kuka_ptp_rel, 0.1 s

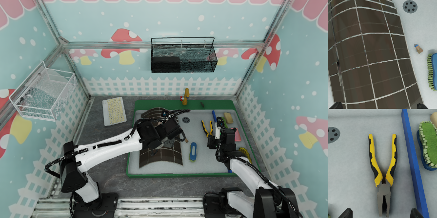R joints 4 63 25 0 2 2, 318 -292 106, 77 0 -64, 0 -100 0, 59. L joints -63 95 89 -58 -27 -43, 251 -5 223, 58 -12 -81, -20 -98 0, 72. Camera -126 -7 878, 64 0 -77, 2 -100 2

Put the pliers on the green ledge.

R: PTP_REL {A1 -0.56, A2 5.15, A3 0.92, A4 3.32, A5 -0.81, A6 -0.54}
R: GRIP(72.4)
